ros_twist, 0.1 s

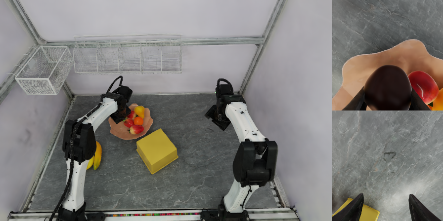R 399 -307 165, 31 0 -95, -65 -73 -21, 66. L 504 194 84, 35 22 -91, 70 -71 9, 53. Camera -116 -58 892, 63 -1 -77, -2 -100 -1

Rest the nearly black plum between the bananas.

right_twist: {linear: {x: 0.000, y: 0.000, z: 0.000}, angular: {x: 0.00, y: 0.00, z: 0.00}}
right_gripper: {position: 0.066}
left_twist: {linear: {x: 0.000, y: 0.003, z: -0.005}, angular: {x: -0.01, y: 0.02, z: -0.05}}
left_gripper: {position: 0.048}
